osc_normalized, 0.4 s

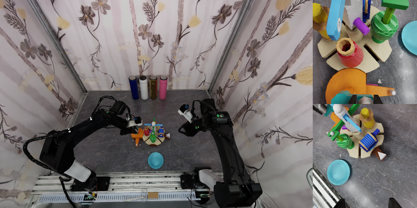R 210 -210 248, 28 53 -80, 65 -72 -24, 46. L 264 62 131, 0 -64 -77, -100 -1 1, 18. Camera -141 -59 877, 64 -1 -77, -2 -100 0

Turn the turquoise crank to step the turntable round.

[0.000, 0.000, 0.000, 0.000, 0.000, 0.000, 0.09, 0.068, -0.113, -0.001, -0.001, -0.002, -0.029, 1.00]
